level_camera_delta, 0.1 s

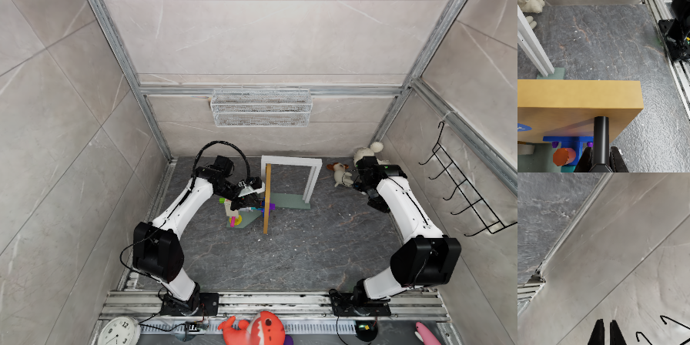R 492 658 405, 74 67 6, 48 -59 65, 7. L -4 665 410, 81 59 -5, -7 0 -100, 12. Camera 901, 0 77 64, 100 0 0

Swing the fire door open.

R500500500500500500499 L492501502500499503488
